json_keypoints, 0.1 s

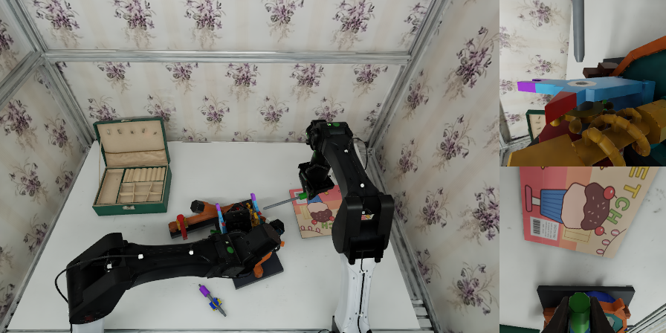R 398 -254 141, -4 8 -100, -94 -35 0, 17. L 318 -47 134, 90 5 -44, -42 -16 -89, 69. Camera -113 -62 867, 65 -1 -76, 0 -100 2
{"right": {"points": [402.7, -264.4, 260.0, 415.8, -247.9, 140.4, 380.9, -261.0, 140.6]}, "left": {"points": [209.9, -53.1, 186.7, 299.0, -53.9, 94.9, 336.5, -39.6, 174.0]}}

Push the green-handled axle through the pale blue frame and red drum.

{"right": {"points": [402.6, -264.4, 260.0, 407.7, -250.9, 140.5, 389.0, -257.9, 140.5]}, "left": {"points": [207.2, -55.1, 188.7, 305.0, -52.1, 115.3, 325.2, -44.7, 157.9]}}
